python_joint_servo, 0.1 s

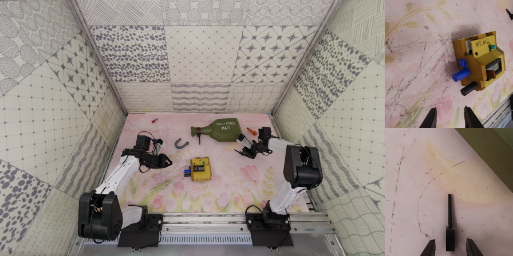R joints -4 104 60 -28 -26 -54, 376 -262 33, 31 41 -86, 80 -61 0, 32. L joints -5 71 48 -45 34 -5, 248 188 127, 24 -61 -76, -18 -80 58, 30. Camera -128 62 882, 63 0 -77, 0 -100 0
right.servo_j([-0.078, 1.817, 1.052, -0.489, -0.446, -0.944])
right.gripper.move(0.032)
left.servo_j([-0.080, 1.247, 0.829, -0.790, 0.601, -0.092])
left.gripper.move(0.030)

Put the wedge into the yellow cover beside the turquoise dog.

right.servo_j([-0.070, 1.850, 1.056, -0.481, -0.426, -0.940])
right.gripper.move(0.031)
